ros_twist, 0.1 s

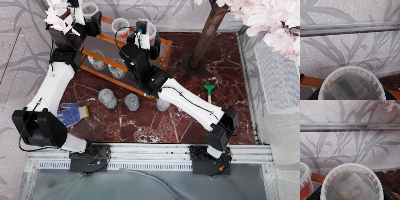R 430 15 362, 98 -16 -11, -15 -99 3, 70. L 542 245 349, 96 -24 -12, -24 -97 1, 70. Camera 20 -3 855, 29 1 -96, 1 -100 0

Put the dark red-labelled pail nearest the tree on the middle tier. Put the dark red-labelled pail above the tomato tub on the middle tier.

right_twist: {linear: {x: 0.000, y: 0.000, z: 0.000}, angular: {x: 0.00, y: 0.00, z: 0.00}}
right_gripper: {position: 0.029}
left_twist: {linear: {x: 0.000, y: 0.000, z: 0.000}, angular: {x: 0.00, y: -0.03, z: 0.00}}
left_gripper: {position: 0.029}
